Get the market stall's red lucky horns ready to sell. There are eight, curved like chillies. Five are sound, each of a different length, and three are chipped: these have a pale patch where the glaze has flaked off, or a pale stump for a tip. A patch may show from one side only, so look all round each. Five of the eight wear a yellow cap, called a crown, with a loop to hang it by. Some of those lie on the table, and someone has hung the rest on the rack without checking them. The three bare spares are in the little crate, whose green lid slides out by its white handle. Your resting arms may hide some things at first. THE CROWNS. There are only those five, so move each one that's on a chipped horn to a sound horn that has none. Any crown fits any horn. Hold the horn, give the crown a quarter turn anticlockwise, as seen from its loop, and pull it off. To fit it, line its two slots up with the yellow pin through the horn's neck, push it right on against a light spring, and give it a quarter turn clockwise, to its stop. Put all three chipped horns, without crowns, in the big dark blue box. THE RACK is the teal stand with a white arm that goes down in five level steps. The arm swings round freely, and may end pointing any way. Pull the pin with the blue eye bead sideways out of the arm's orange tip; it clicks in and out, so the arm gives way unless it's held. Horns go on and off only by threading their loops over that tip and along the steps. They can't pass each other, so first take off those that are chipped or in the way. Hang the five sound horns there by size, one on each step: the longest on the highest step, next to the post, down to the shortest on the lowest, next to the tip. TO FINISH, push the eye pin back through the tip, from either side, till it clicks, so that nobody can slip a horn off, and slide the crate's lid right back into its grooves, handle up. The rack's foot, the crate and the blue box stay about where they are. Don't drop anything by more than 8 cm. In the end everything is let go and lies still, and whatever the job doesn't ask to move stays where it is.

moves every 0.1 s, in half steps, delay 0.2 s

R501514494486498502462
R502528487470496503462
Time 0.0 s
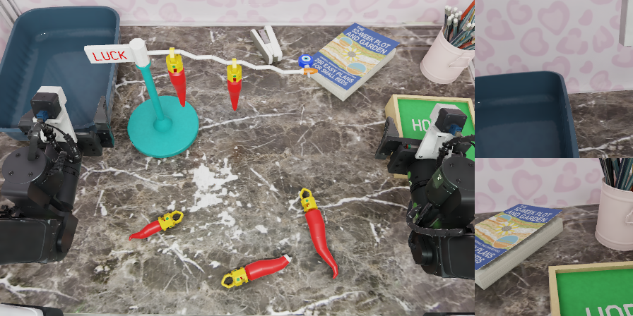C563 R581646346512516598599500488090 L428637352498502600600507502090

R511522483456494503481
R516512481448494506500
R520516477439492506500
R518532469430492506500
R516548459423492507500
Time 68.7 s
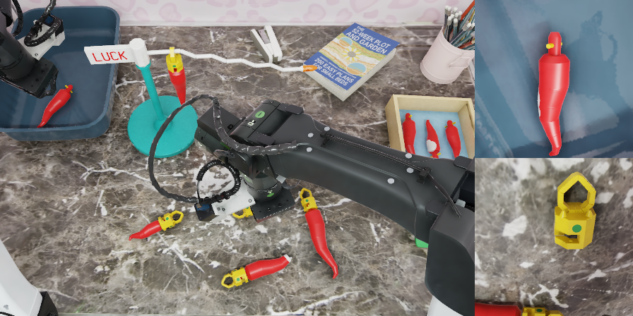C563 R512661312513599507464498593045 L402651368492596528590519462047

L551430465548500484500
L553430461548500484500
L552430459546500483500
L551432456545498482500
L555432456547498481500
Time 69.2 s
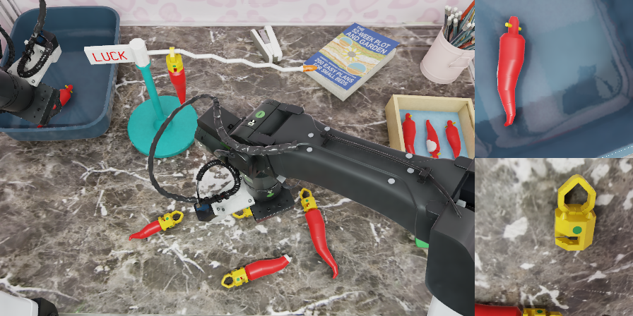C563 R512661312513599506464499593045 L410646354500589546593517468047

L560434456550496480500
L551440469545498482500
L557438479550496480500
L563438486554494480500
L576444491558494477500
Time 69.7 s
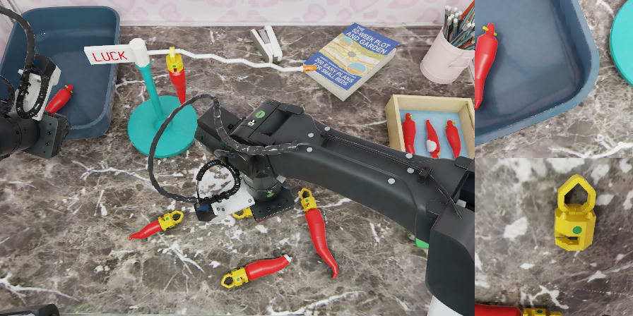C563 R512661312513599506464499593045 L420640341506577564595515474047

L577438502562490477500
L575438524565488476500
L575440533567486477500
L574436539568484476500
L574428541571484475500
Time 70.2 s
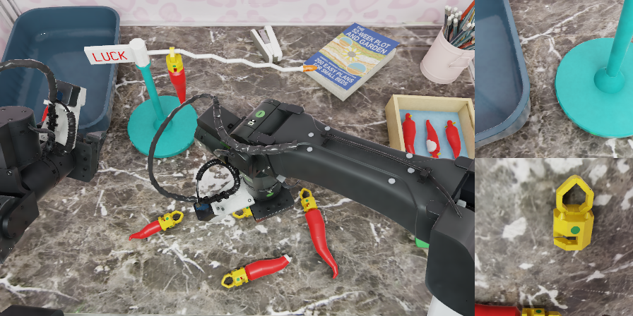C563 R512661312512599507464498593045 L438639336515557581596510476047

L544424537558484477500
L541422534559484476500
L548418530562486475500
L546430520554490477500
L541432516549492477500
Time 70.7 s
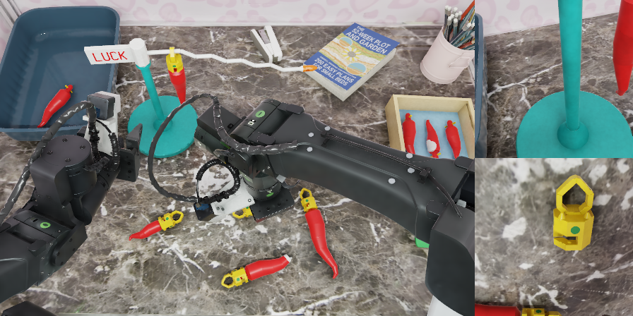C563 R512661312512599507464498593045 L453640341516533593598507481047

L534420517550492476500
L535426515545494476500
L532438507540496477500
L513438504534496481500
L508446502527498486500
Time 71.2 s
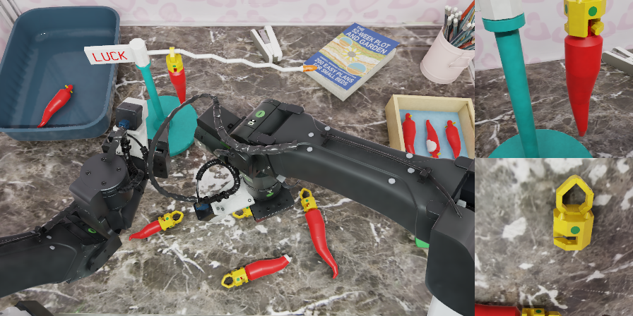C563 R512661312512599507464498593045 L464639343517515597598504482047

L506456501521498490500
L512470499514500494500
L514480498511502496500
L513480500511502496500
L513480502511502496500
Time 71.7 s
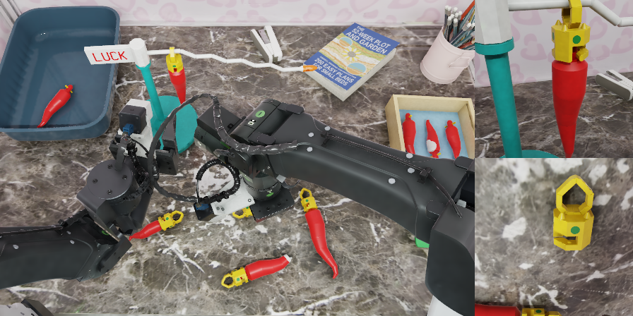C563 R512661312512599507464498593045 L466637344517507598598500483047

L513478502511502496500
L508472502511502496500
L506468501513500495500
L504466502512500495500
L504468502511500496500
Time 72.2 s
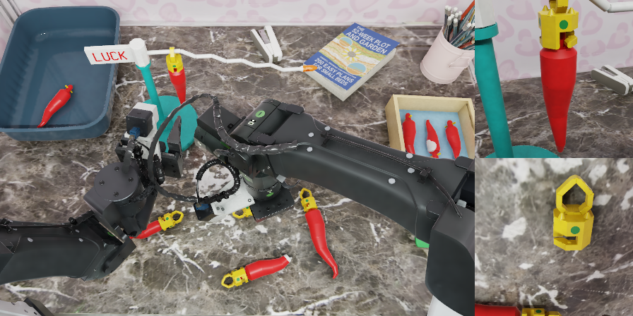C563 R512661312512599507464498593045 L468639344519507598598501481047

L504468502511500496500
L504468502511500496500
L504470502511500496500
L502474501508500497500
L502480501505500498500
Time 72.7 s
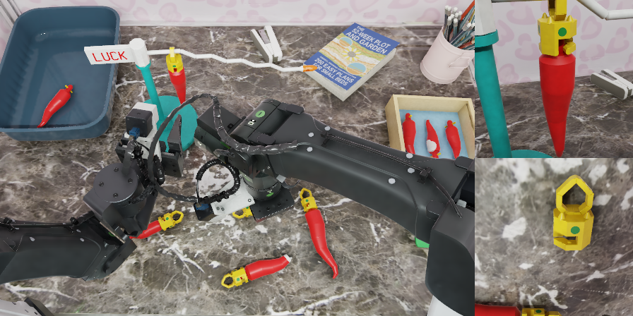C563 R512661312512599507464498593045 L468638344519505598598500481047

L502486501
L502490501
hold
hold
hold
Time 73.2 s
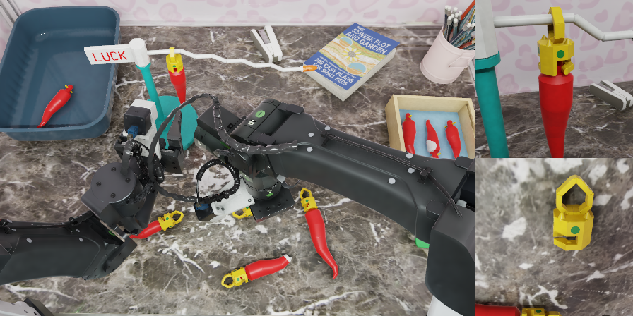C563 R512661312512599507464498593045 L469635344519502598598500481047

hold
hold
L500504500
L500504500
L500504500
L500504500
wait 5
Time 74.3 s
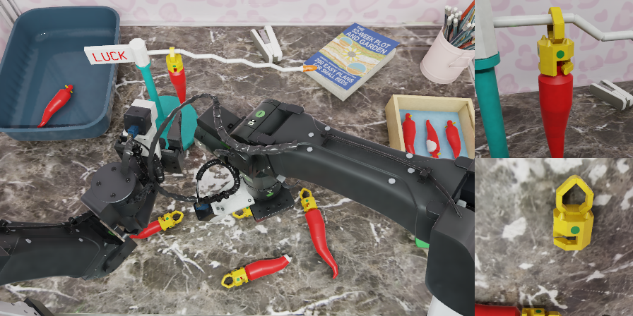C563 R512660312512599507464498593045 L469635344519502598598500481047

L496500503500492500500
L496500504500486500500
L502500505500486500500
L506506505500490500500
L504514504496492503500
L501516503496496503500
L496510503
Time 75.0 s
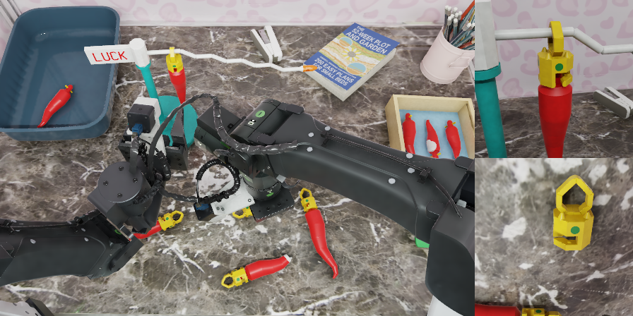C563 R512660312512599507464498593045 L470633344514500599599499486047

L498512504
L498512504
L498512504
L499510502
L497506501
hold
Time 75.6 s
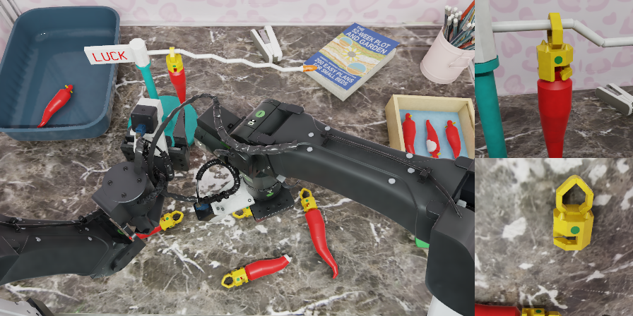C563 R512660312512599507464498593045 L470634344513502599599500487047

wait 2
L507502517500504500500
L514502536497510501500
L513500551498510499500
L513496555498512499500
L516504553497512501500
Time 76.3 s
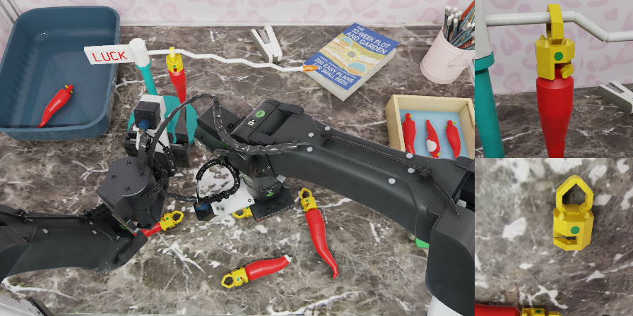C563 R512660312512599507464498593045 L470635348513502599599500487047

L516508548495510502500
L515508532495510502500
L514508527495508502500
L510508525496506500500
L509508527
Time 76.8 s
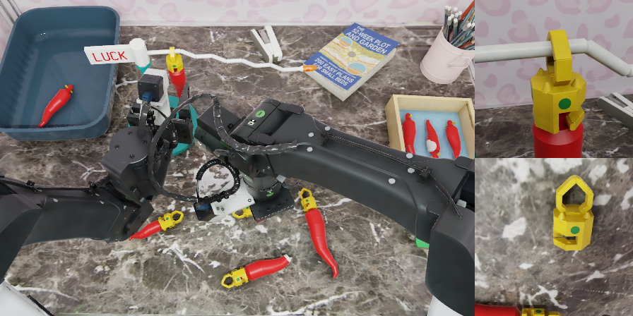C563 R512660312512599507464498593045 L471634357515502599599500485047

L508508524
L505506521
L505506521
L504506520498502499500
L505506521
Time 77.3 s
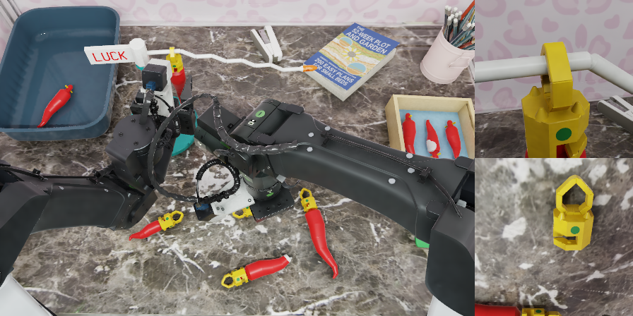C563 R512660312512599507464498593045 L472634362516502599599500484047

L505506513
L503502508
L503502504
L503502504
L503502504
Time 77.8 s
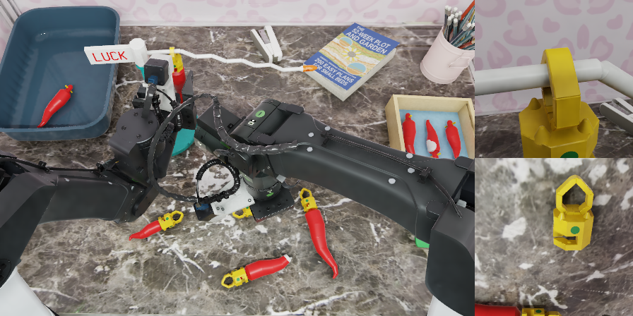C563 R512660312512599507464498593045 L473634365516502599599500484047

L503502504
hold
hold
hold
hold
hold
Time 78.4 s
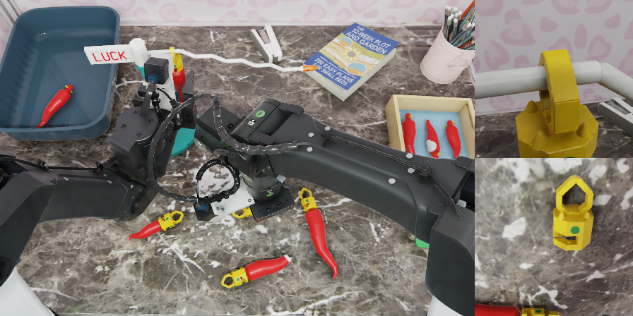C563 R512660312512599507464498593045 L473634365517503598599500483047

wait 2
R504500493513502506500
R507498486524506514500 L503500499
R522498460530506517500 L503500499500500500460
R529498450533508519500 L501500498500500500460
R534502445533508519500 L501500498500500500473
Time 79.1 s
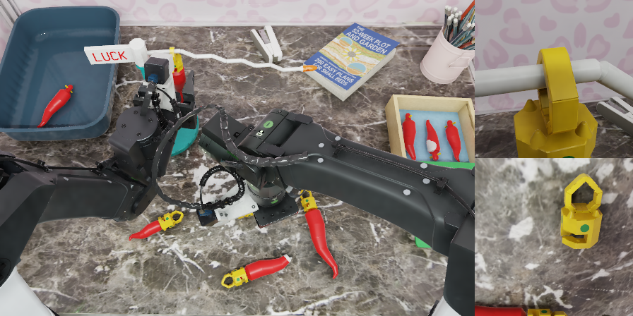C563 R514660309509599511464493593045 L473634365517503598598500483037

R520506468527508513500 L501500498500500500472
R521506470523508512500 L501500498500500500472
R527510464523508512500
R543514445522506509500
R534508459519506507500
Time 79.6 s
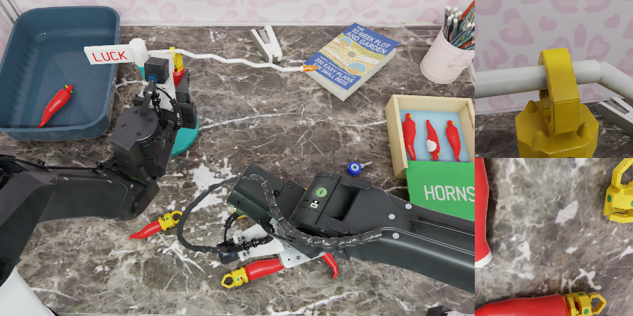C563 R520659297500596527466474590045 L473634365517503598598500483028

R524506469514504507500
R523512471512504504500
R532516485504508500489 L496498500500492504490
R536510504498516499489 L490496502499486511490
R549504536496530500494 L490496502497486514490
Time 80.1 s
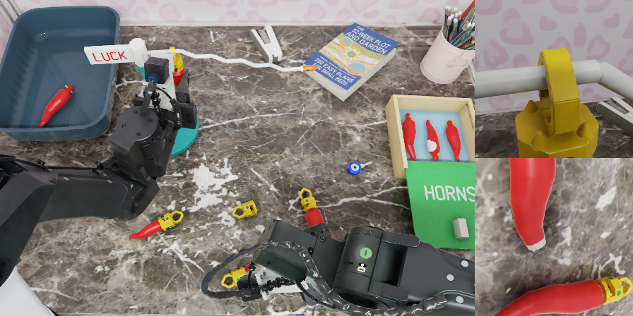C563 R526659287494593536466465587043 L473634365517503598598500483028

R563502549491540500500 L493498501497486519490
R566496555490546502500 L494502499493492532490
R562492555489546504500 L492504498489496546490
R555488556490544506500 L492500498487498549490
R554488558490544506500 L493498496489498550490
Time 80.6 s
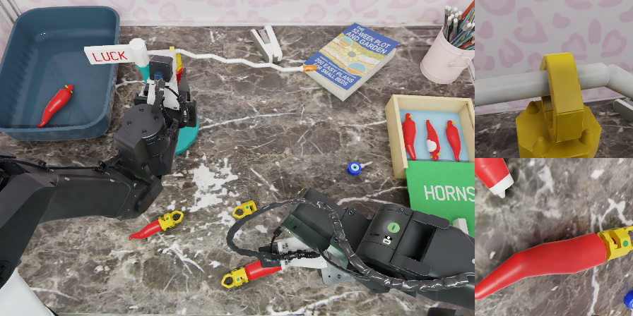C563 R537658296502594534487466593035 L472634366510505599599508489028

R536498536491528505500 L495500497490498538490
R536500536489528504500 L507506499491496522490
R540498540487532505500 L521512499493496510490
R531498536489526504500 L521512499493496505490
R536498540491530505500 L522516500495496502490
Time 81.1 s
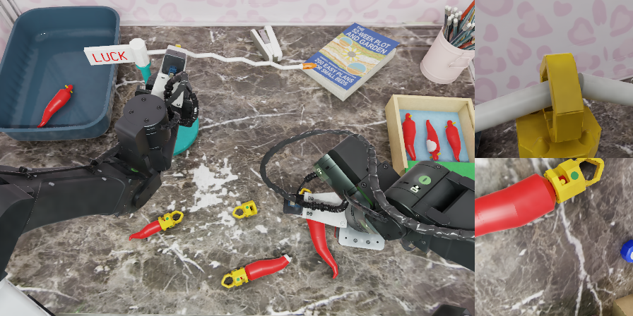C563 R548654306507595529515470594035 L472634366508512599596526489028

R540498540489532504500 L526516502495496502490
R534500535491528505500 L520512501
R538500541491532505500 L525506503
R542502541490536506500 L529498505
R556504554490546506500 L538494508
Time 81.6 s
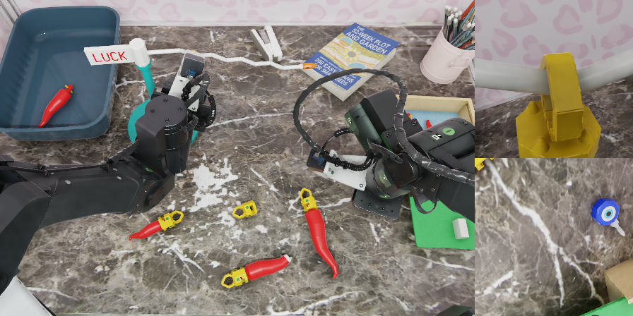C563 R557652315511596524535473590035 L477638366508516598595528488028

R563508558490550506500 L544492506
R561514552488550507500 L539498506504496497490
R561516552487550509500 L535506506504496497490
R563522549487550509500 L532514507
R564524547487552509500 L532518507
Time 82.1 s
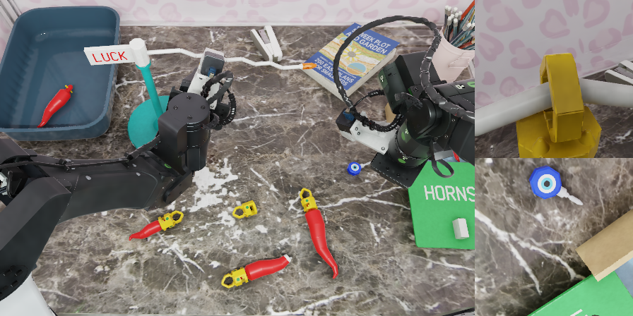C563 R569651326515598516561478577035 L485638367508517598595528488028

R564526543487552509500 L533508510504496497490
R564526543487552509500 L534500508
R562528542485552508500 L536492509504496497490
R563528540484552510500 L539492506
R563530540484554510500 L539500506
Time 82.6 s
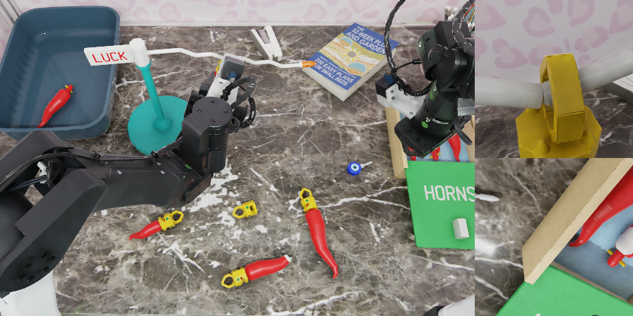C563 R583652337514599506583485553035 L493642368508517598595528488028

R563530535482554509500 L538508505
R561530535482552509500 L535520506
R557530533484548510500 L535524506
R545530527487536509500 L538516505
R535530520490526506500 L538506505
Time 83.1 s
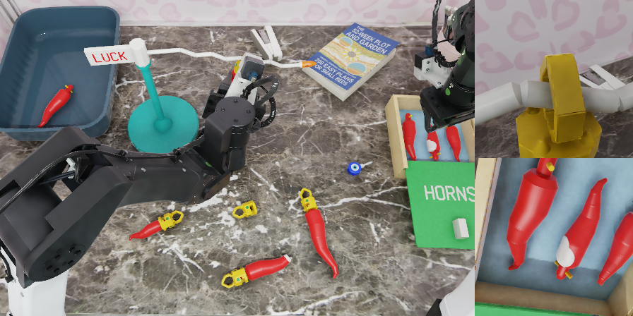C563 R597654349511599498596490525035 L501644369508516598595529488028

R515528505490516506500 L538496505
R506526496491510505500 L539494506
R499524493491506505500 L539502506
R498526495491504505500 L538512505
R500526496493504505500 L536522504500496496490
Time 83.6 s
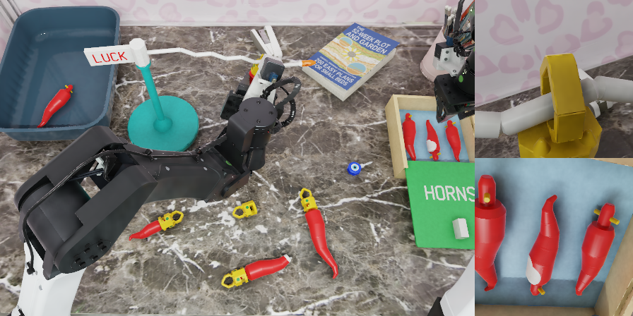C563 R603655353509599495599491512035 L509645371508516598595528488028

R499526497494504504500 L536524504499496493490
R499524497494504504500 L547514505503496477490
R499516497 L556502508505496462490
R501508498 L565496508507498450490
L568494507508498444490
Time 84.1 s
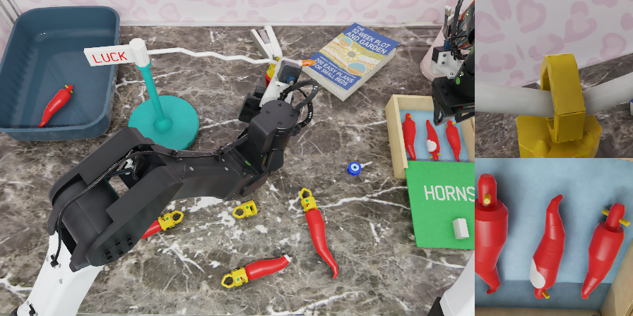C563 R603658353508599492599493511035 L517649372508515598597523488028

L555492505506498461490
L543494503504496478490
L532492503503496490490
L532496503
L522500500
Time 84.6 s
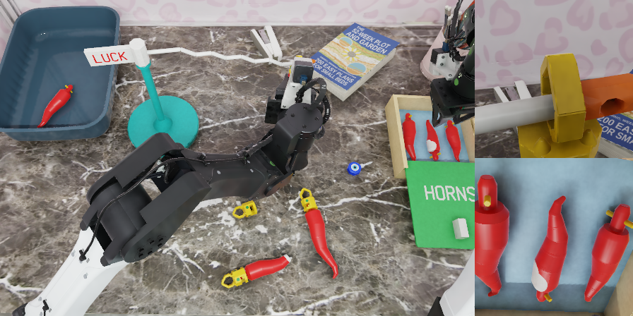C563 R603658353507599491599494511035 L529649374511510599599501489028

L522500500
L520500501
L521500502
L521500499
L521498499501500498490
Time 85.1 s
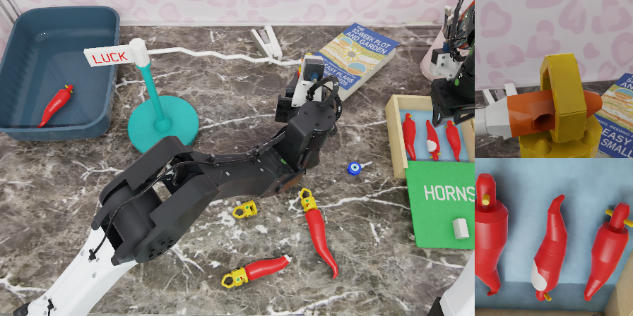C563 R603658353507599491599494511035 L534648375511510599599500489028

L521496499
L521496499504500497490
L517498497
L513498497
L508498497
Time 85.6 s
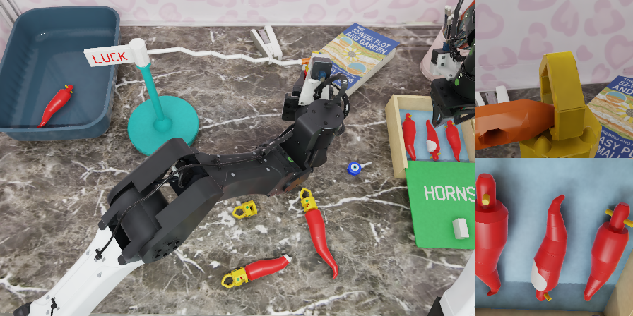C563 R603658353507599491599494511035 L537648375511510599599500489028

L505496498
L504498497
L504498497
L504498497
L504496497
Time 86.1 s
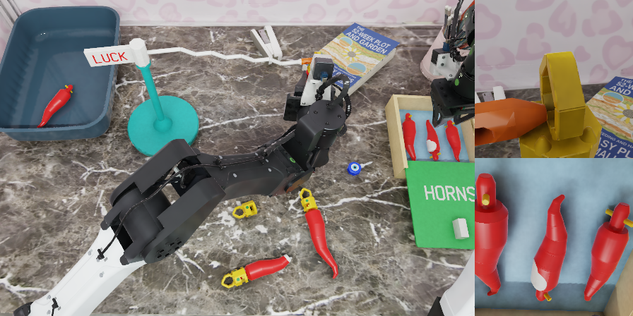C563 R603658353507599491599494511035 L538648375511510599599499489028

L503496499
L500494500
L499496502
hold
hold
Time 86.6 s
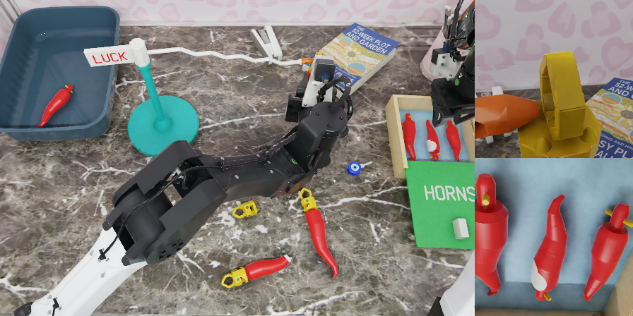C563 R603658353507599491599494511035 L538648375511509599599499489028

hold
L508502502499498502490
L516504503
L526498484496500503490
L530494461496504504490
L512494435489512513490
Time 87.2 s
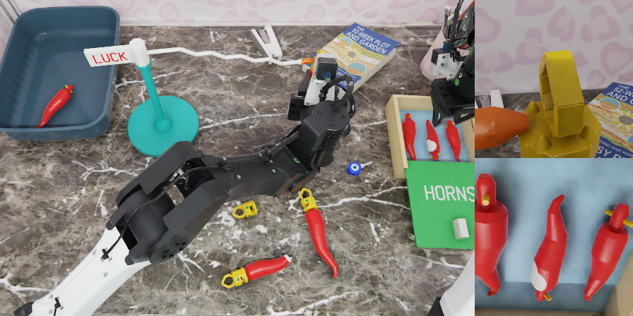C563 R603658353507599491599494511035 L540647375510507599599498490028

L493492419485518517490
L473482420484520519490
L459458430487520513490
L451452436488522512490
L446466433483524516490
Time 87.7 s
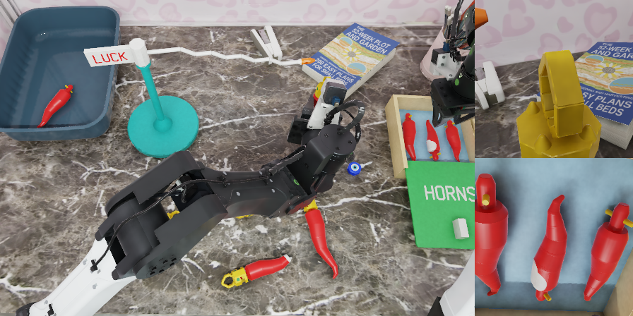C563 R603658353507599491599494511035 L540652362517517597598509482028

L443482430481524520490
L442492427480526523490
L439498425480526523490
L458498446485520517490
L458498446485520517490
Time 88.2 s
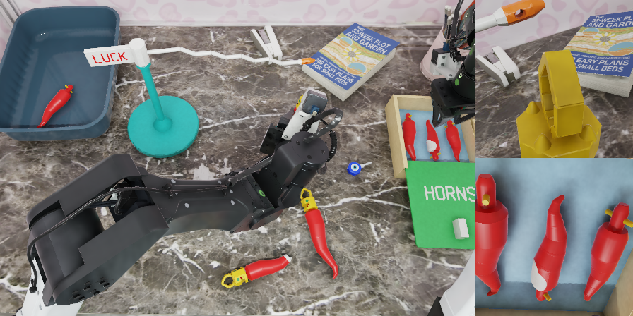C563 R603658353507599491599494511035 L528648350526529592593517469028

L451502440483520521490
L433508427479522525490
L448498443484518519490
L449498441483518516490
L442506438480518519490
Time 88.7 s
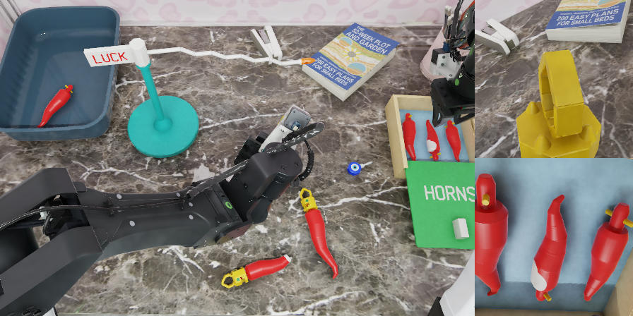C563 R603658353507599491599494511035 L518649339531541586587524457028

L425516425475520523490
L440510441480514519490
L439512443477510515490
L431522441471508514490
L414530431465506516490
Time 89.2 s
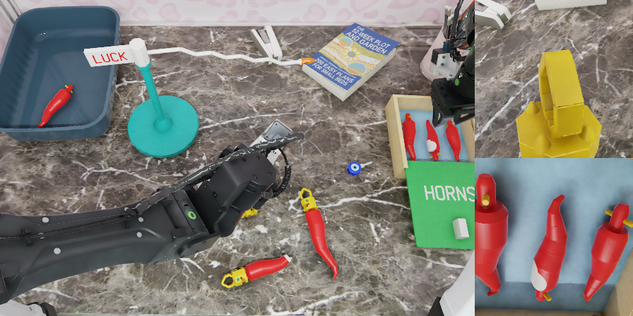C563 R603658353507599491599494511035 L510647330536551578580527446028

L428524442471504510490
L424526447467498508490
L416536445461492507490
L412538443458490508490
L406538438454486506490
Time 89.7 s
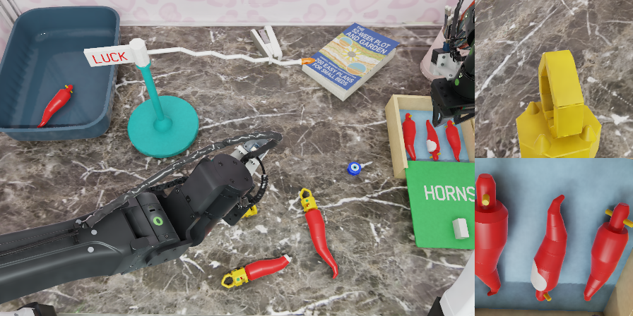C563 R603658353507599491599494511035 L500648321536564568576523439028

L402542436451486505490
L418540444457488506490
L416542445453488506490
L416542445449490504490
L403542452445490504490
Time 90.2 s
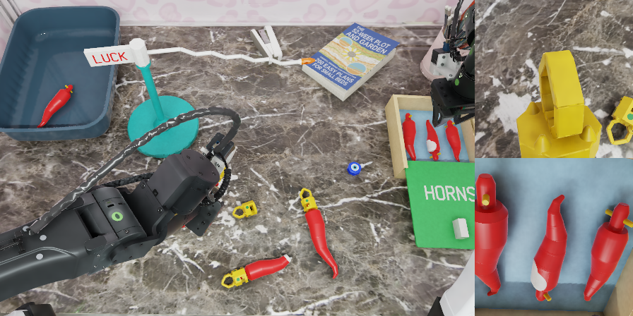C563 R603658353507599491599494511035 L487650314531578555580511441028

L402538454443492503490
L405538462440494504490
L409534466440498504490
L415528478441500502490
L419528480441502502490
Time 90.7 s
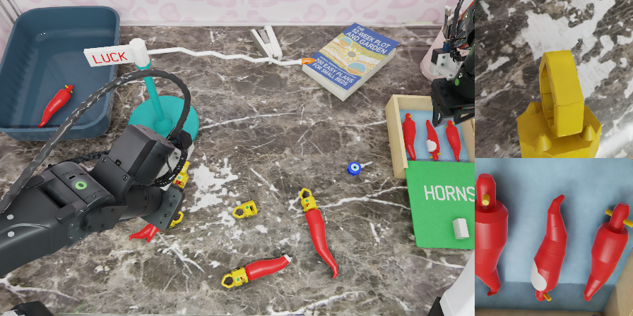C563 R603658353507599491599494511035 L469656313524591534586496449028

L445520471455504500490
L447518472456504498490
L443516476454502498490
L449512481461498498490
L452524485462496499490
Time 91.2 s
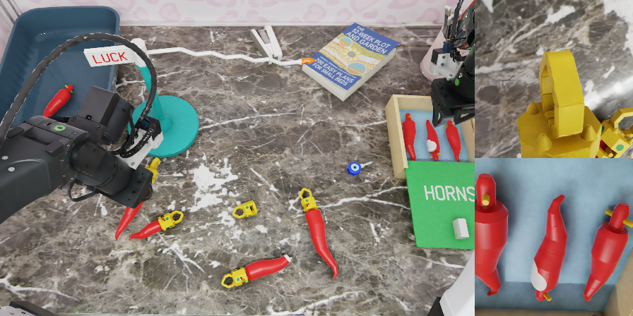C563 R603658353507599491599494511035 L455661317521597510588486456028

L457532483465496498490
L469528482470496497490
L478532482479496497490
L496532476487498496490
L502536470487498496490
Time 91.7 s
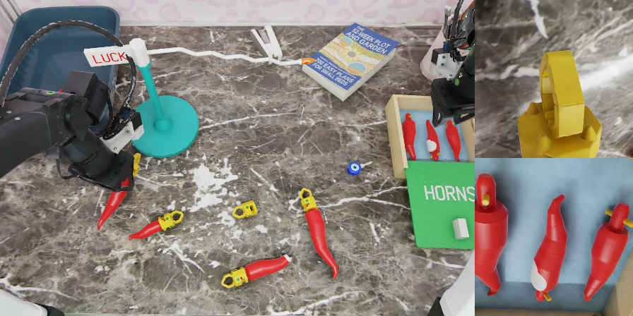C563 R603658353507599491599494511035 L445667323519598497591481463028

L501542458484498497490
L501530453482498496490
L501516458484498497490
L503506463487498496490
L503504463487498496490
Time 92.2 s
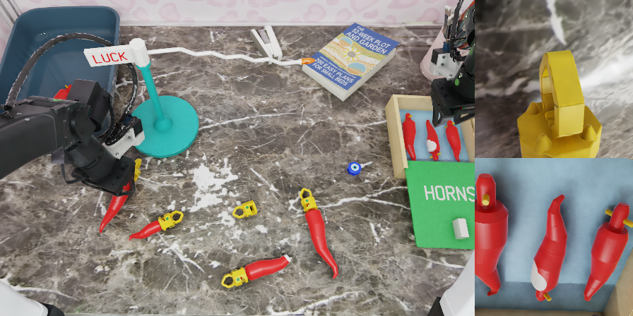C563 R603658353507599491599494511035 L444673323519598496591481463028

L502504461484498497490
L501504458484498497490
L500504460486498497521
L500502469487498498521
L500496482492500498519
